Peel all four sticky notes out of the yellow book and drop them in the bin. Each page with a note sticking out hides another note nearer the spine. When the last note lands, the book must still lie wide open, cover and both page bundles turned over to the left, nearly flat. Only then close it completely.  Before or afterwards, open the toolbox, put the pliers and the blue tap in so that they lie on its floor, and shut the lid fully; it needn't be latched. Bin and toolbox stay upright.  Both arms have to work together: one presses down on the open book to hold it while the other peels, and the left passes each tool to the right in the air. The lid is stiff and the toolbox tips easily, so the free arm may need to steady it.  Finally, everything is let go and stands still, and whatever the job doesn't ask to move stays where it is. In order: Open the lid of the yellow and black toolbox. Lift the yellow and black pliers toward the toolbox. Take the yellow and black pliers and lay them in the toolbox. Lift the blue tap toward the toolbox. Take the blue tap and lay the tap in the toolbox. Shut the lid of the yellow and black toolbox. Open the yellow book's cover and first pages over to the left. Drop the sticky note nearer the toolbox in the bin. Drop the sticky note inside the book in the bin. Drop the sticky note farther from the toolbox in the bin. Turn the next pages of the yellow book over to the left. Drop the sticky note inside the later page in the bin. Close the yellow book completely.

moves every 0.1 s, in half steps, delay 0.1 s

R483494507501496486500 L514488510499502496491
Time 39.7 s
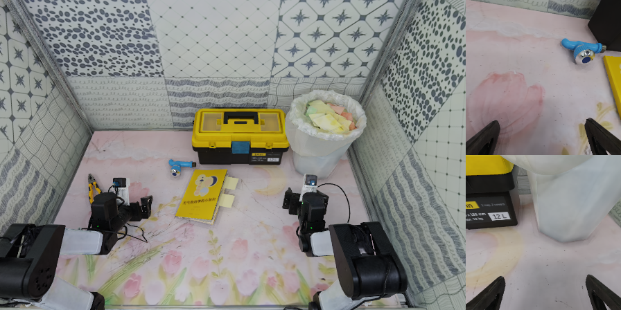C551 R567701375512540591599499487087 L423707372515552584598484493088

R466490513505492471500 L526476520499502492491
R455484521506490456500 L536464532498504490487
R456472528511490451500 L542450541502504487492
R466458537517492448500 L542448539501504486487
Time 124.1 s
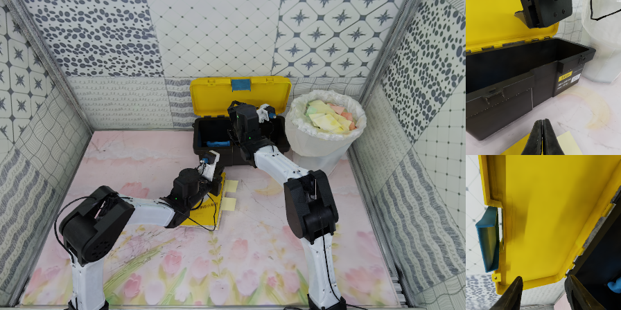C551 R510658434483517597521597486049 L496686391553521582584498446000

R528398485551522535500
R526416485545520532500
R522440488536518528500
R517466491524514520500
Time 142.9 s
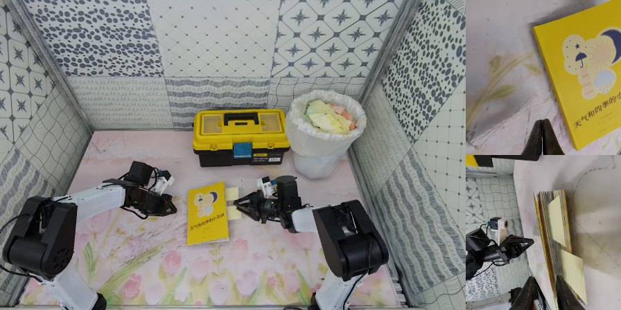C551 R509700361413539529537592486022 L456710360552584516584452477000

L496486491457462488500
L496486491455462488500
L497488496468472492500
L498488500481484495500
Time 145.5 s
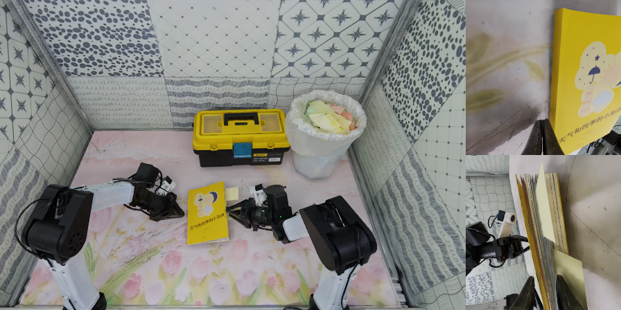C551 R503706358414540532537592484022 L462716360562579506578438507000

R480498524 L513520481495504497500
R482498524 L511516482495504497500
R486500521 L511514482495504497500
R489500518 L511512482495504497500
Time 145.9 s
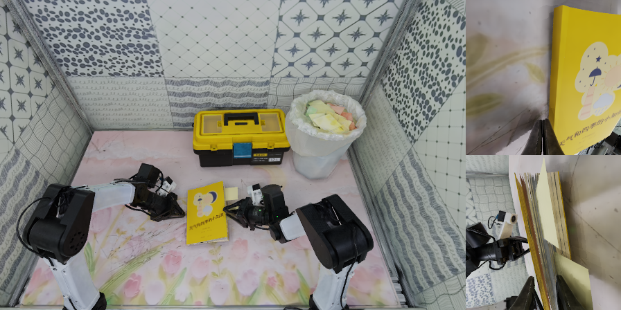C551 R501707358414540532537591484022 L462717360562579506578438507000

R493500516 L511512482495502497500
R493500516 L509512484
R493494516 L506506489
R490490514 L503506493
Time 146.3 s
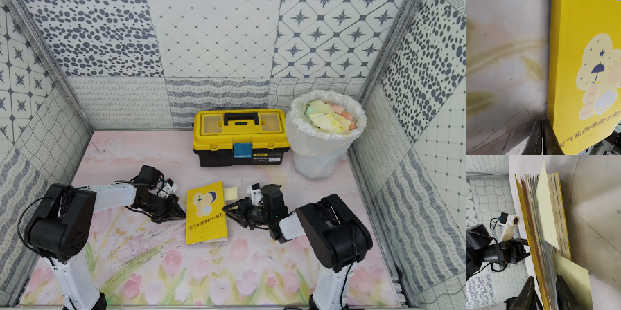C551 R500707359415540533537592484022 L463717359563578505577437507000

R490480512 L499506494
R487472508 L499506494
R487470508 L499506494
R485466507 L499506494
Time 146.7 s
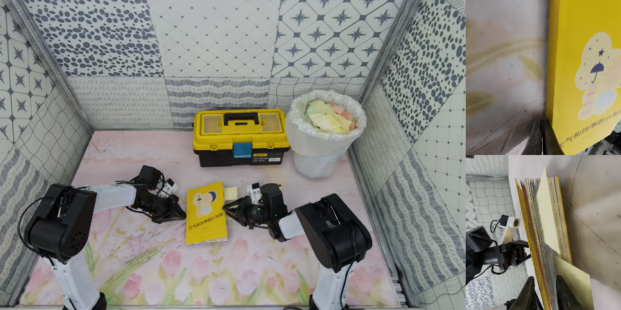C551 R500706360415541533537591483022 L463717358563577505577437507000

R483462505 L499506494
R481456506505498505500 L499506494
R481452506505496505500 L499506494
R479450506505496505500 L499506494
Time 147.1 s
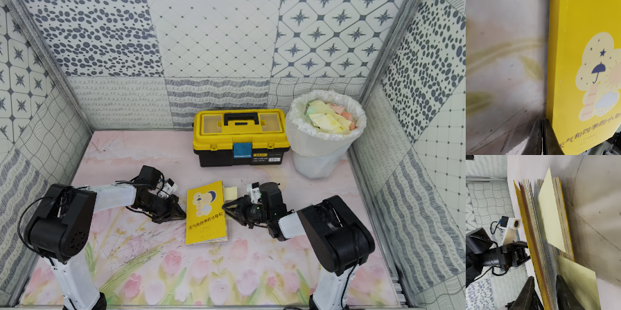C551 R500705360416542534538590481022 L463717358563577505577437507000

R481456506505496505500 L499506494
R489466504505498505500 L499506494
R495476505 L497506494
R495480505 L497506494
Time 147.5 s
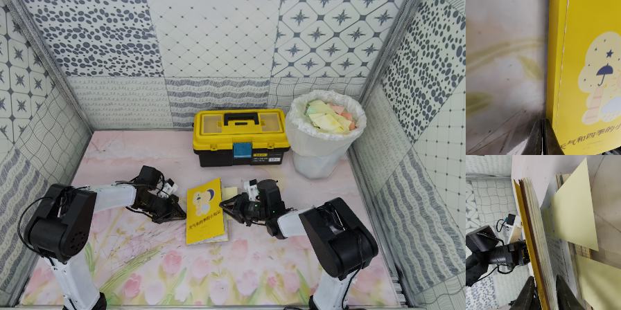C551 R498702360415541533537591483022 L464717358564577505577436507000

R495480505 L499506494
R495478505 L497504494
R495480505 L497504494
R495482505 L497504494
R497488505 L497506494
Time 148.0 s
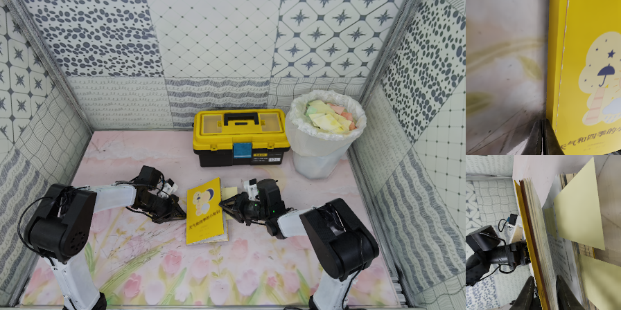C551 R497700360415540534537591483022 L464717358564577505577436507000

R498494502 L497506494
L497504494
L497504496
L497504496
L497504496
L497504496
R482476499501508494500 L499504496
R463454499502518487500 L497504496
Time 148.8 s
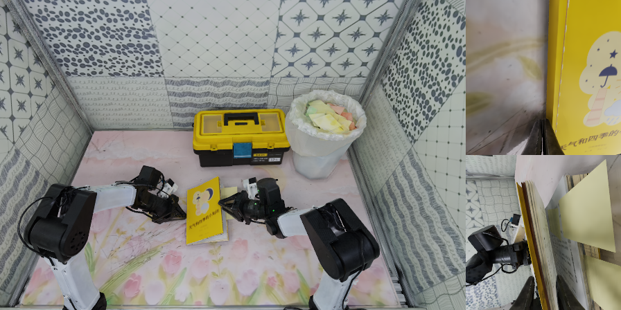C551 R497699360415540534536592484022 L464717358564577505577436507000

R457446498503522485500 L497504496
R453454501500528480500 L499504496
R458478506495534472500 L497504496
R471500509491534471500 L497504496
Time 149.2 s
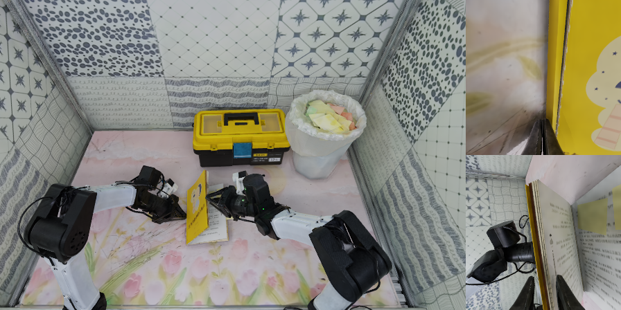C551 R486686359417539540538592488022 L464718358564577505577436507000

R481510510493530471500 L470496504
R494518511493526473500 L441488511
R496520511493522473500 L422484517
R491518508495516474500 L405476526501500504500
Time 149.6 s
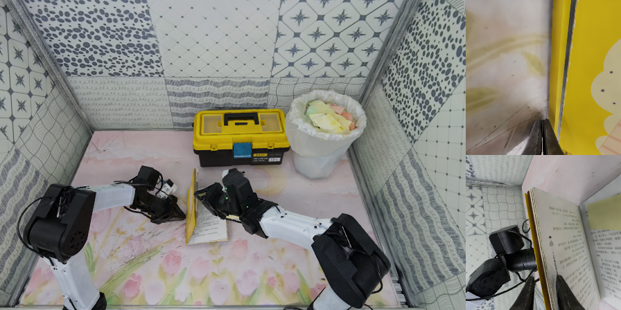C551 R479681358424546546544588484022 L461717358564577503576436507000

R489522506495512474500 L403470536505504505500
R489530506493510475500 L410464539509506502500
R489542504493510473500 L413458547511510504500
R489552504493508471500 L413454549513514506500
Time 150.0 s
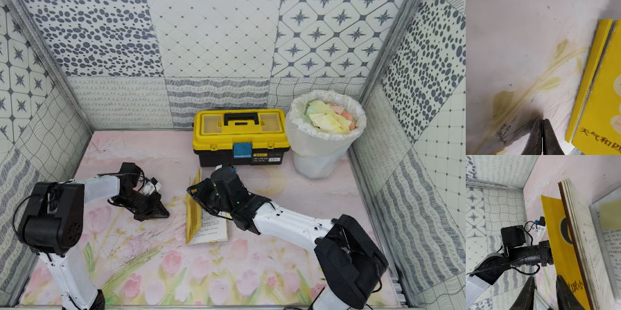C551 R474676359428548549548587485022 L447717360562579500578439512000

R490556502493508471500 L417456548513514506500
R486552503493508471500 L413458545514514508500
R484550503494508469500 L410460541512516508500
R482550503494506469500 L412460541512516510500
